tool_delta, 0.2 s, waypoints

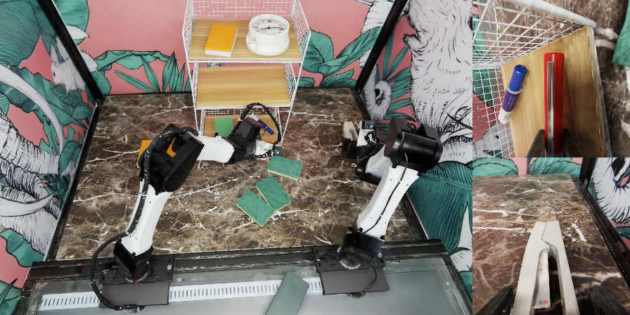R 455 816 644, 4 41 91, 100 -1 -4, 72. L 78 804 621, 37 66 66, -12 74 -67, 15. Camera 838, 0 82 57, 100 0 0

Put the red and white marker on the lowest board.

R494496503500500501499 L501491501501502500485
